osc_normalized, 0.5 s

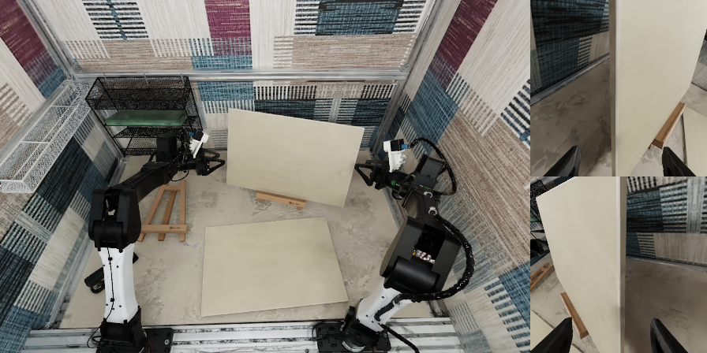R 441 -391 240, 76 61 -23, 52 -78 -35, 64. L 548 97 171, 33 -91 -25, -86 -39 33, 63. Camera -114 -63 879, 63 -1 -78, -2 -100 -1

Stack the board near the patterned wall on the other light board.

[0.193, 0.136, -0.050, -0.016, -0.002, -0.019, -0.12, 0.077, -0.229, -0.078, 0.011, -0.004, -0.006, -0.11]
